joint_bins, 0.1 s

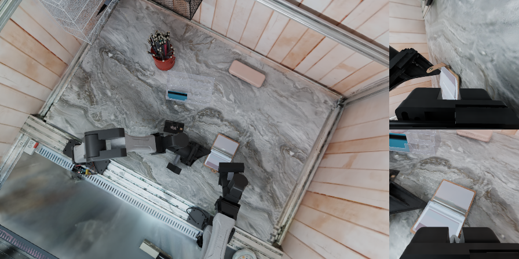R joints 4 56 17 -7 -16 -17, 233 -253 22, 64 33 -69, 45 -89 0, 0. L joints -54 123 56 34 30 107, 267 -150 21, 2 -88 -47, -2 47 -88, 4. Camera 188 -124 1182, 12 6 -99, 47 -88 0

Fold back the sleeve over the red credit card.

128 128 131 126 128 129 0 128 128 128 128 128 128 0
